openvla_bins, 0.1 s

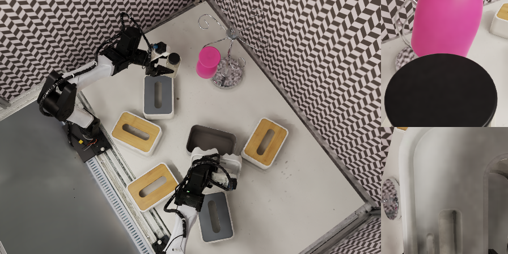R 93 127 1266, 47 -42 77, -13 83 54, 52. L -73 -236 1302, 92 15 38, -2 95 -31, 56. Camera 1380, 0 -26 -96

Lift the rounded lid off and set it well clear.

131 130 121 127 128 127 131 132 139 125 127 121 132 46
